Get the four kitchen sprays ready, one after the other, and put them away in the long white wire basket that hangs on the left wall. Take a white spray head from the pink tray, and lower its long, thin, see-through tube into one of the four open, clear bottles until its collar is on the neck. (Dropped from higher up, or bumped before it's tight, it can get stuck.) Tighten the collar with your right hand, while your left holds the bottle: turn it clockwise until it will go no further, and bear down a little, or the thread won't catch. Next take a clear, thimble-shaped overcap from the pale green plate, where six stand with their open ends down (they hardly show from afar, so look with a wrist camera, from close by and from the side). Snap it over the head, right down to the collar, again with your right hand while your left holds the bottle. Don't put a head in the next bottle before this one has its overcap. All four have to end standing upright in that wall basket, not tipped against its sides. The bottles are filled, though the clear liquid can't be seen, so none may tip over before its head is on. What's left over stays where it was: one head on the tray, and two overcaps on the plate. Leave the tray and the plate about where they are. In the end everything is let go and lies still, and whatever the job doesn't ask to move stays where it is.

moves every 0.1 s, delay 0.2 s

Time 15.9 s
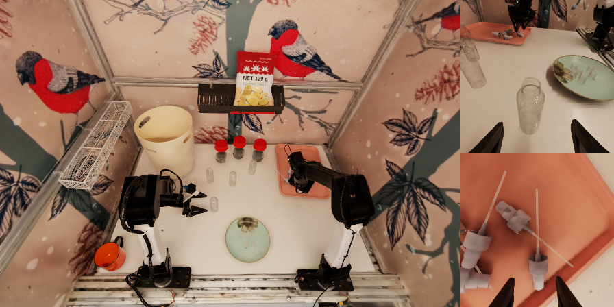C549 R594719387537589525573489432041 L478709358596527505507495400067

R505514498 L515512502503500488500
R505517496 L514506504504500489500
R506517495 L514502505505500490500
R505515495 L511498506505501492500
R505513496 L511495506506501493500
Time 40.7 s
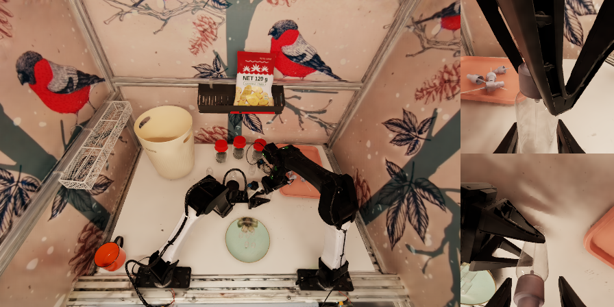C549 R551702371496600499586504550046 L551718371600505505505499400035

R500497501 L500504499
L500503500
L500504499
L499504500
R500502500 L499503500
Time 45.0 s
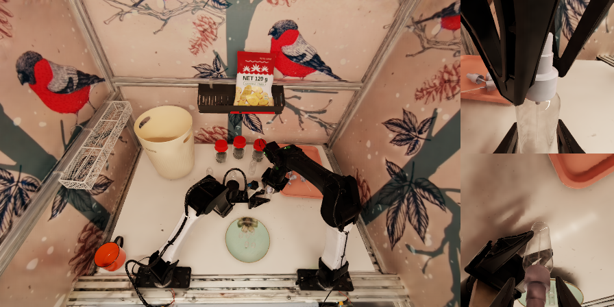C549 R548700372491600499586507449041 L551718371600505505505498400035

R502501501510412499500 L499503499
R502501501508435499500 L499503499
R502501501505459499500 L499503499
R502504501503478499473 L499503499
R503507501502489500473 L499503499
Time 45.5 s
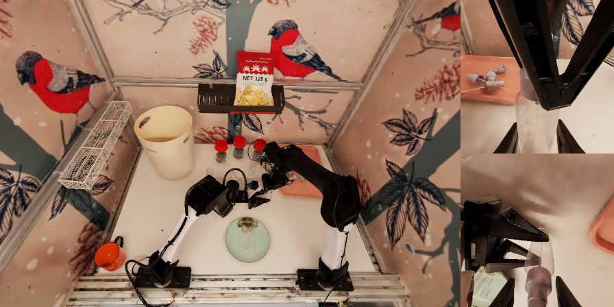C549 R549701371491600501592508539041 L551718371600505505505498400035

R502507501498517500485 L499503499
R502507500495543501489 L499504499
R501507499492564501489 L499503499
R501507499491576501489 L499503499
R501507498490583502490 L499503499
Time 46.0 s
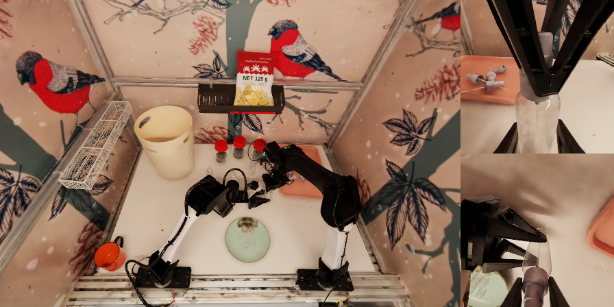C549 R549701372492600501595508530026 L551718371600505505505498400035

R501507498490588502490 L499503499
R500500500500500500490 L499503499
R500500500500500500490 L499503499
R500500500501493500490 L499503499
L499503499
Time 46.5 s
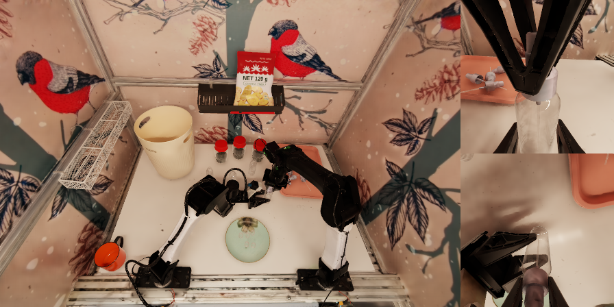C549 R549701373494600501595507470024 L551718371600505504504498400035

L499503499
R501500502500500500517 L499503499
R501500502500500500517 L499503499
R501500501500500500512 L499503499
L499503499
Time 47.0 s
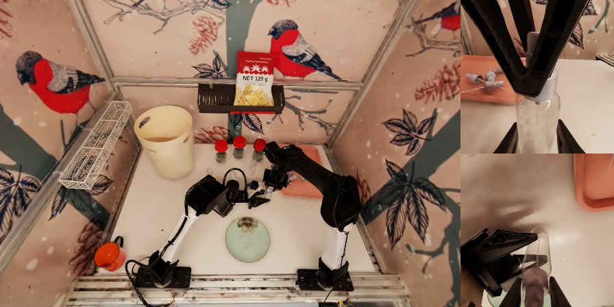C549 R549700373493600501596507473033 L551718371600505504504498400035

L499503499
L499503499
R500487500 L499503499
R500473500 L499503499
R499463497500498500500 L499503499
R501463492500497500500 L499503499
R501477477499491498500 L499503499
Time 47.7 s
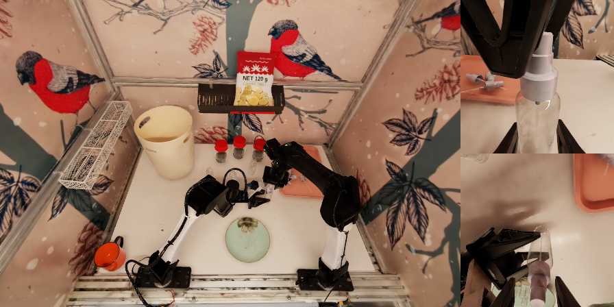C549 R548697374493600503596508473039 L551718371600505504504498400035

R499485466501485498500 L499503499
R495490458504479498500 L499503499
R493492454507476500500 L499503499
R491495459510474501500 L499503499
R490500464511474501500 L499503499
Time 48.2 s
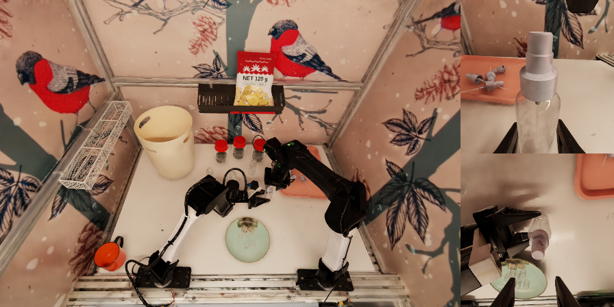C549 R547689365493600501599507486039 L551718371600505504504498400035

R488504468512473501500 L499503499
R487508469512473501500 L499503499
R486511470513473502500 L499503499
R485512471513474503500 L499503499
R483515473513474503500 L499503499
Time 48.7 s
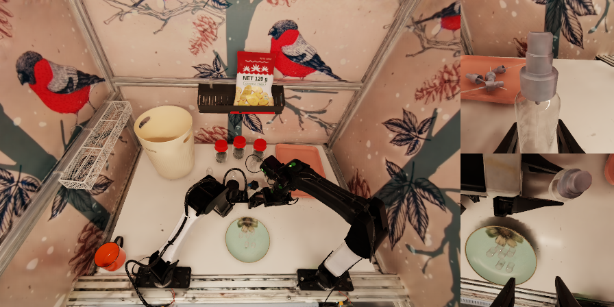C549 R544692346491599506598507520039 L551718371600505504504498400035

R482518474513474503500 L499503499
R486512486511482503500 L499503499
R486514487511483504500 L499503499
R483516487512482505500 L499503499
R487514487510485504500 L499503499
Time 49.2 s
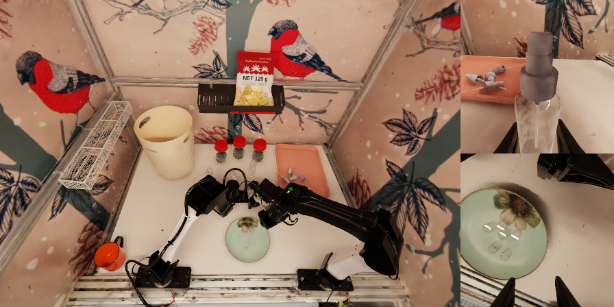C549 R540699333488599510587505548039 L551718371600505504504498400035

R484515486509483504500 L499503499
R483514490510484505500 L499503499
R484516488510484505500 L499503499
R488510492508489505500 L499503499
R488506496508491505500 L499503499
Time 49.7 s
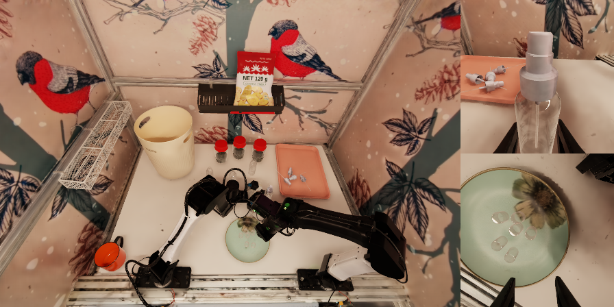C549 R536708325484598514575503567039 L551718371600505504504498400035

R488504498508492505500 L499503499
R489506495507491505500 L499503499
R491506495506492504500 L499503499
R493505497506494504500 L499503499
R492504498506494504500 L499503499
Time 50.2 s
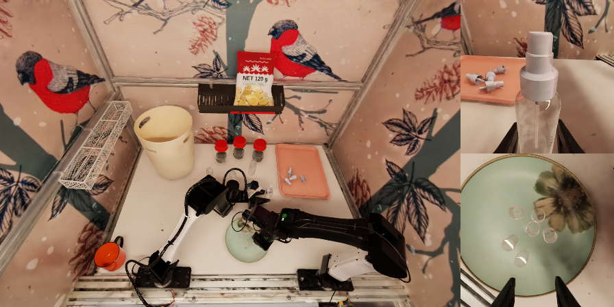C549 R533713321480597516566501575039 L551718371600505504504498400035

R493504498505495504500 L499503499
R494504498505495503500 L499503499
R494504498505495503500 L499503499
R496503499504496503500 L499503499
R497502500503497502500 L499503499
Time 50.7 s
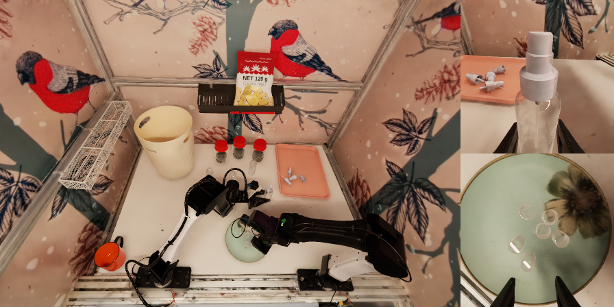C549 R532715319478596517561500579039 L551718371600505504504498400035

R498500501503498502500 L499503499
R498500501503499502500 L499503499
R498500501503499502500 L499503499
R498500501503499502500 L499503499
L499503499
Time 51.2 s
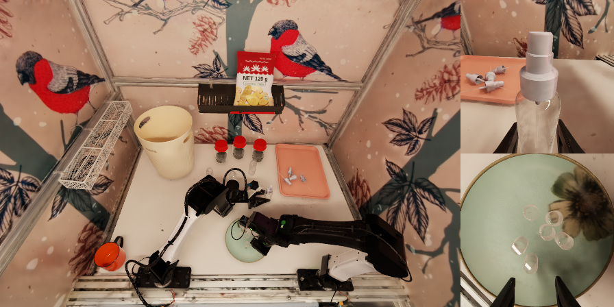C549 R531716318477596518560500580039 L551718371600505504504498400035

R499498501 L499503499
R499497501 L499503499
R499498500 L499503499
L499503499
L499503499
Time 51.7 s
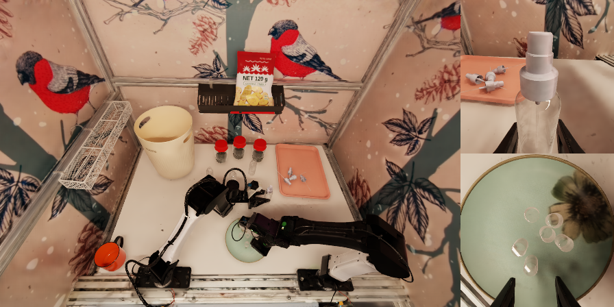C549 R531716319475595520559499581039 L551718371600505504504498400035

L499503499
L499503499
R499505499 L499503499
R497509499 L499503499
R497512499 L499503499
R497514500 L499503499
R499512500 L499503499
R499511500 L499503499
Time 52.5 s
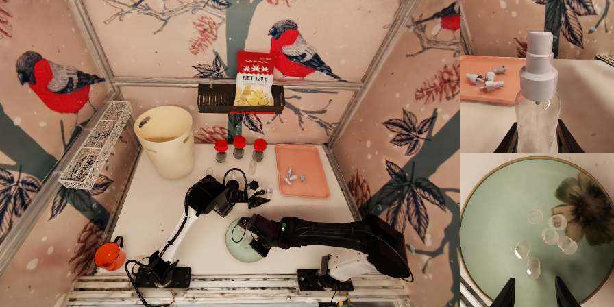C549 R530717318474594520558499581039 L551718371600505504504498400035

R499511501 L499503499
R499511501 L499503499
R500512500 L499503499
R500512500 L499503499
R500510500 L499503499
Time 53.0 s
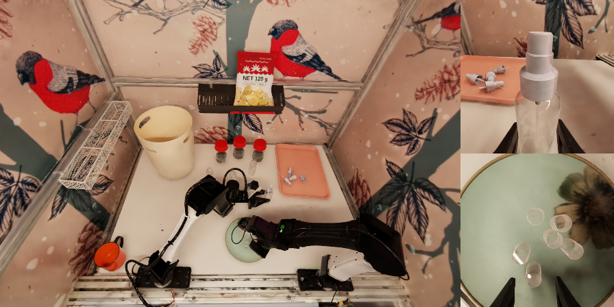C549 R530720318474594520558499581039 L551718371600505504504498400035

R500508500 L499503499
R499506501 L499503499
R500505500 L499503499
R500504500 L499503499
L499503499
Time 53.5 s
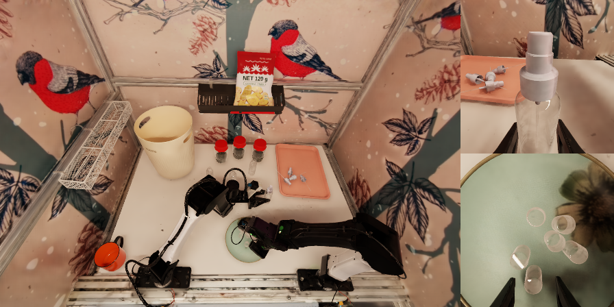C549 R530722318474594520558499581039 L551718371600505504504498400035

L499503499
L499503499
L499503499
L499503499
R500500500500500500468 L499503499
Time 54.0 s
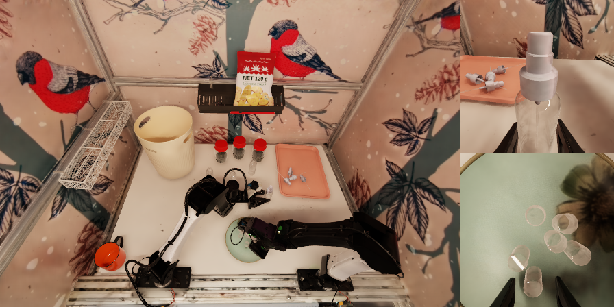C549 R530723318475595520559499581039 L551718371600505504504498400035

R500499500500500500468 L499503499
R499499500500500500484 L499503499
R500499500500500500493 L499503499
R500500500500500500493 L499503499
R500499500500500500493 L499503499
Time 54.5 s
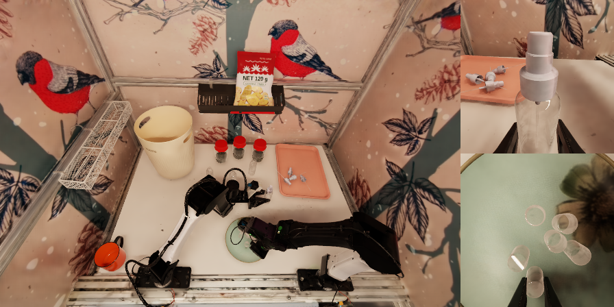C549 R530723318475595520559499581016 L551718371600505504504498400035

R500489501 L499503499
R500479501 L499503499
R503466507499502499490 L499503499
R507457513499503499490 L499503499
R517449523497507496490 L499503499
R528447530494509492490 L499503499
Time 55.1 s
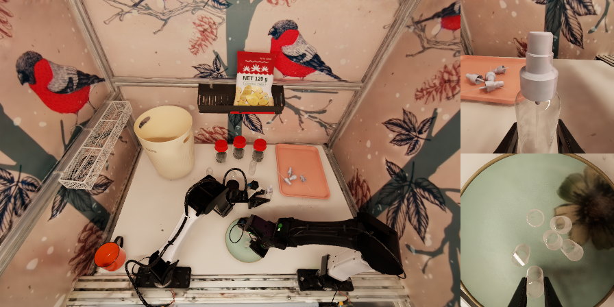C549 R529717319476595520559499580016 L551718371600505504504498400035

R535448536492510489490 L499503499
R538452536490510488490 L499503499
R537467530488508487490 L499503499
R534480524486506488490 L499503499
R530485520486505489490 L499503499
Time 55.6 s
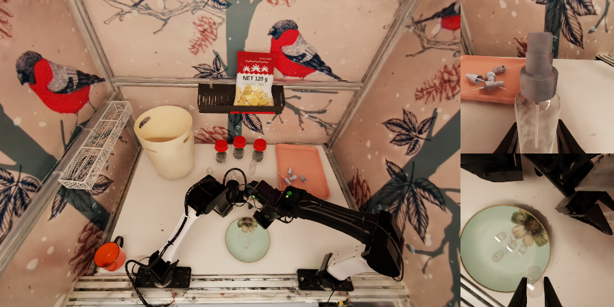C549 R533696336481595523572497570016 L551718371600505504504498400035

R522489511488503492490 L499503499
R519490515489504494490 L499503499
R518492519489505495490 L499503499
R519491529488507495490 L499503499
R516494522490505496490 L499503499
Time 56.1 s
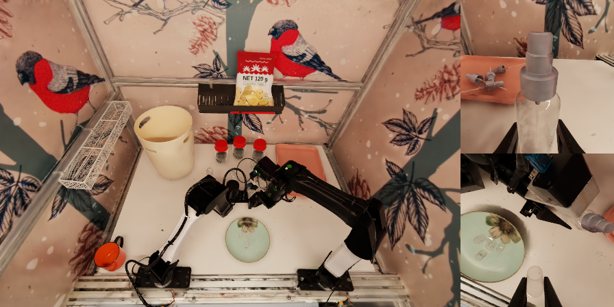C549 R541688350494599514579496561016 L551718371600505504504498400035

R514497519490504496490 L499503499
R514499515490504497490 L499503499
R512499518491504497490 L499503499
R513500517491504498490 L499503499
R510500508492503498490 L499503499
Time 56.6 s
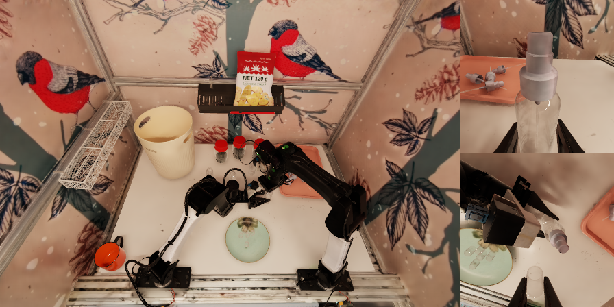C549 R544686364499600508585496553016 L551718371600505504504498400035

R508501504493501499490 L499503499
R507501501494501500490 L499503499
R506502503495501500490 L499503499
R505503504496501500490 L499503499
R505503504496501500490 L499503499
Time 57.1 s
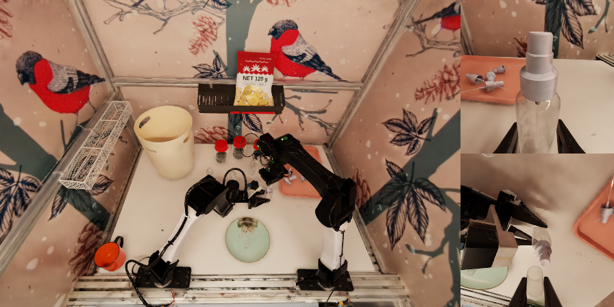C549 R546686371501600504587497549016 L551718371600505504504498400035

R505503504496501500490 L499503499
R505502505496501500490 L499503499
R505502503496501501490 L499503499
R505502499496500500490 L499503499
R505501496496500500490 L499503499
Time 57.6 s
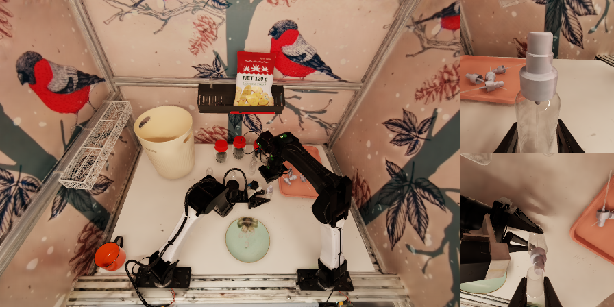C549 R546687374502600504588497547016 L551718371600505504504498400035

R504501496496500500490 L499503499
R504501496496499500490 L499503499
R504501496496499501490 L499503499
R503501496497499501490 L499503499
R502501497 L499503499
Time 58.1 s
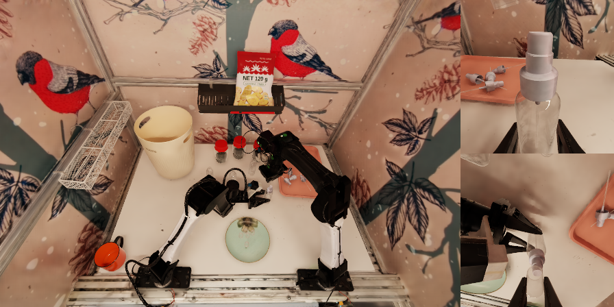C549 R547687375502600503589497546016 L551718371600505504504498400035

R500501498 L499503499
R500501498 L499503499
L499503499
L499503499
L499503499
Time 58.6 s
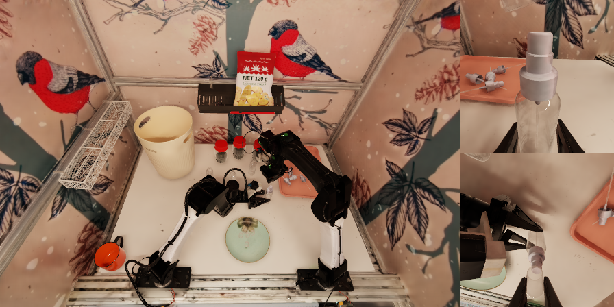C549 R548687374501600501588499547016 L551718371600505504504498400035

R502503499 L499503499
R504505498 L499503499
R505506498 L499503499
R503501501 L499503499
R501496503503501501490 L499503499
R499493503504500501490 L499503499
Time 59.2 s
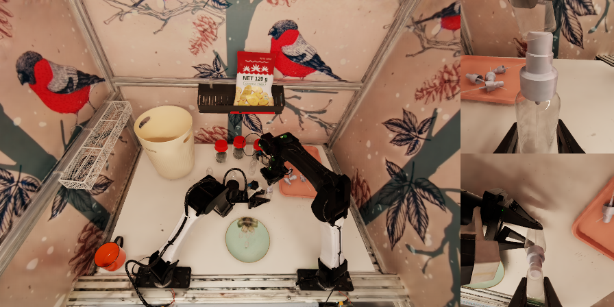C549 R549690373502600498588499547016 L551718371600505504504498400035

R499493504504500501490 L499503499
R499493504504501501490 L499503499
R499493504504500501490 L499503499
R499493503504500501490 L499503499
R500493503504500501490 L499503499
R500493502503500501490 L499503499
R500495501 L499503499
R501498499 L499503499
L499503499
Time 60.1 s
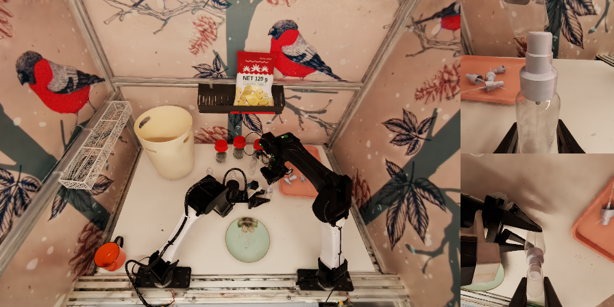C549 R548689374501600501588499547016 L551718371600505504504498400035

L499503499
L499503499
L499503499
L499503499
L499503499
R501503498 L499503499
R501506497 L499503499
R501506498 L499503499
R500503500 L499503499
R500499499 L499503499
R502499496 L499503499
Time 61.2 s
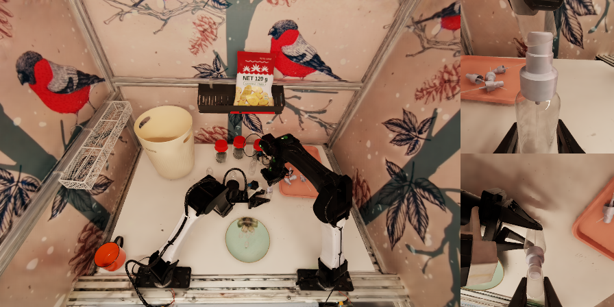C549 R549690373502600499588499547016 L551718371600505504504498400035

R503498493 L499503499
R505498491 L499503499
R505498490 L499503499
R505499490 L499503499
R505500490 L499503499
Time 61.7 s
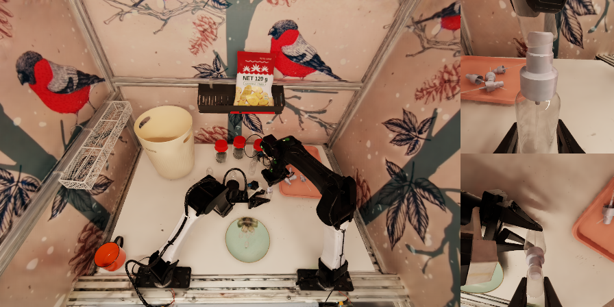C549 R549691372500600502588499547016 L551718371600505504504499400035

R505503491497501498490 L499503499
R504505493497501498490 L499503500
R503507494497501498490 L499503500
R504507494496500498490 L499503500
R504506494496500498490 L499503500
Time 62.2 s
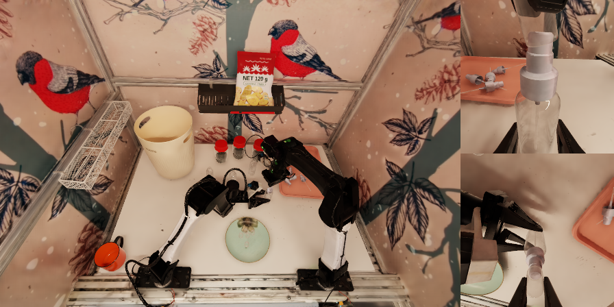C549 R549691372499600504588499547016 L551718371600505504504499400035

R504505494496500498490 L499503500
R504505494496500498490 L499503500
R504505494496500498490 L499503499
R504505494496501498490 L499503500
R504505494496501498490 L499503500
R503504494497501498490 L499503500
R503504496501500500490 L499503500
R502505498506500502490 L499503500
R501504500510500504490 L499503500
R500504502511500505490 L499503500
R500504503512500505490 L499503500
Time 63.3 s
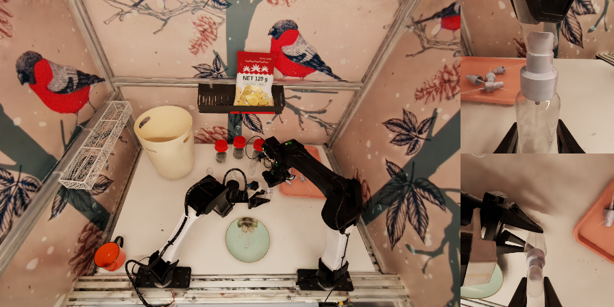C549 R549692371496600508588499547016 L551718371600505504504500400035

R500504502513500506490 L499503500
R500504502514500506490 L499503500
R500504502514500506490 L499503500
R500505502510500504490 L499503500
R500506503506500502490 L499503500497499501490
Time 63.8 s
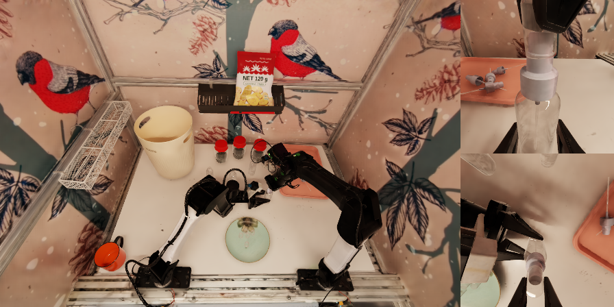C549 R550693370488596524588499547016 L551718371600505504504500400035

R500505503 L499503500497499501490
R500505503 L499503500497499501490
R504517495496500497490 L499503500
R508530486490500494490 L499503500
R509533483489500494490 L499503500
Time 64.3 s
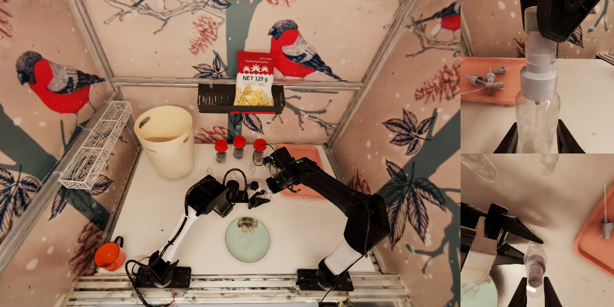C549 R550694370485594530588499547016 L551718371600505504504500400035

R513545475483500491490 L499503500
R517556467478500488490 L499503500
R518559464476500488490 L499503500
R518555465477500488490 L499503500
R518552465477500488490 L499503499
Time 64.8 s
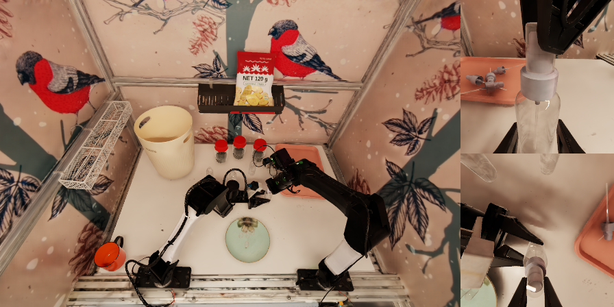C549 R550695370485594531588499547016 L551718371600505504504500400035

R517552465477500488490 L499502499
R518552465477500488490 L499503499
R513537474483500491490 L499503499
R508521484489500494490 L499503499
R504508493495500497490 L499503499
R500495501500500499490 L499503499
R500496501 L499503500
R500497501 L499503500
R500497501 L499503500
R500497501 L499502500
R500497501 L499502500
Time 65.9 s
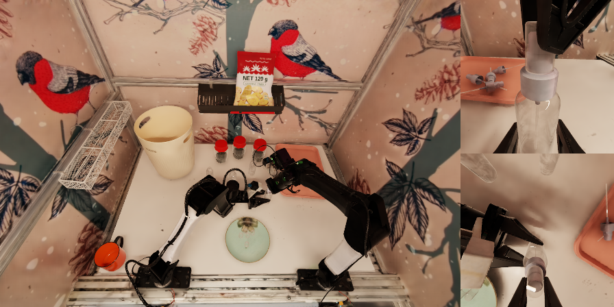C549 R550695370485594531588499547016 L551718371600505504504499400035

R500497501 L499502499
R500497502 L499502500
R500497502 L499502500
R500497502 L499502500
R500497502 L499502500
R500498502 L499502500
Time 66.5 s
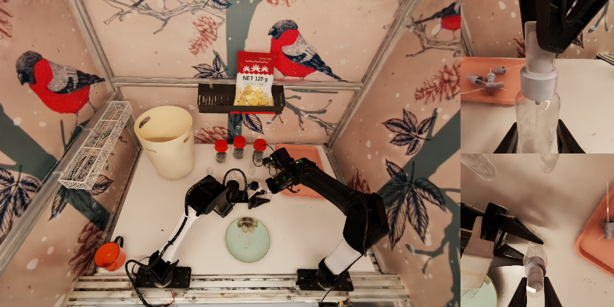C549 R550695370485594529588499547016 L551718371600505504504500400035

R500497502502500500525 L499497500
R500498502501500500525 L499492500
R499497503502500500519 L499493500
R493495509504500504500 L499493499
R491494510505499505500 L500493499
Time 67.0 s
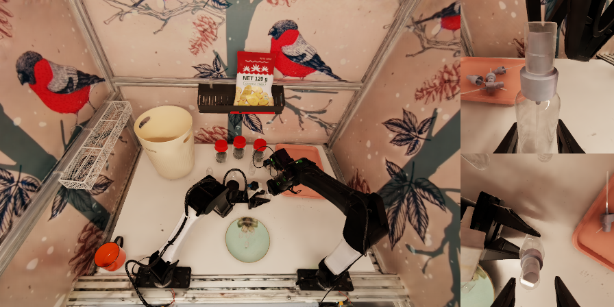C549 R552696368490596526589497546039 L551718371600505505505500400035

R491494510505499505500 L500493499
R493483508504499504500 L500493499
R497471505503499503500 L500493499
R513471500 L500493499
R530480492 L500493499
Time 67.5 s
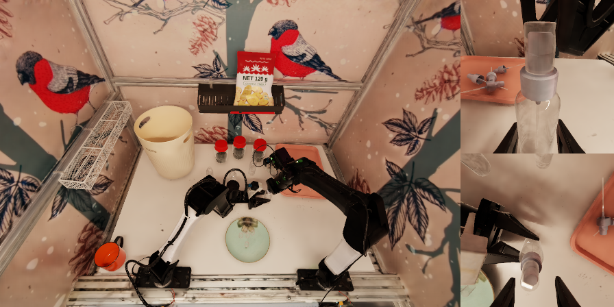C549 R551694370488595530589497546039 L551718371600505505505499400035

R532493486497500500500 L499493500
R534501489495501499500 L499493500
R534511492493501498500 L500493500
R533516494492501498500 L500493499
R536521502490503498500 L500493499499501500525
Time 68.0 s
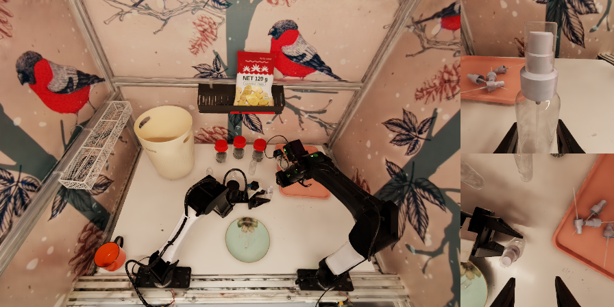C549 R560685373487593534590496543039 L551718371600505505505499400035

R532525508488504498500 L500493499499501500525
R529528513487505498500 L500491499500501500520
R528526517488506498500 L504476503506501494500
R529523517489506498500 L504475504506501494500
R529522517489507498500 L504475504506501494500
